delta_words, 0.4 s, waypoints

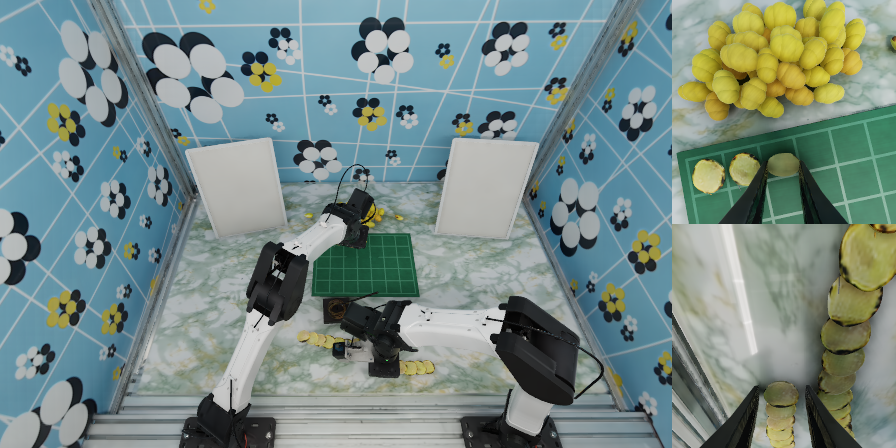R 98 869 262, -1 100 1, 6 -1 100, 46. L 38 858 628, 10 89 45, 97 1 -23, 31. Camera 882, -1 78 62, 100 1 0

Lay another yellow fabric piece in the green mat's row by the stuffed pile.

R right 5 down 3 near 4 tipnear 1 tipright 1 close 1 L right 6 up 1 near 4 tipaway 0 close 9
